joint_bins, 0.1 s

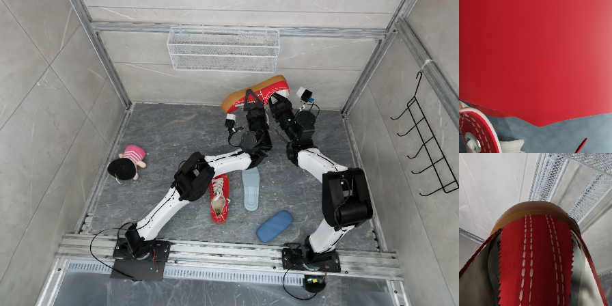R joints 14 96 58 51 -17 71, 483 -136 342, 83 51 22, 38 -22 -90, 15. L joints -51 147 118 77 -60 -63, 485 -66 323, 88 28 37, -43 17 89, 86. Camera -174 -27 938, 56 3 -83, 6 -100 0

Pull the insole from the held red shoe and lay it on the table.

128 128 128 128 128 128 42 128 128 128 128 128 128 123
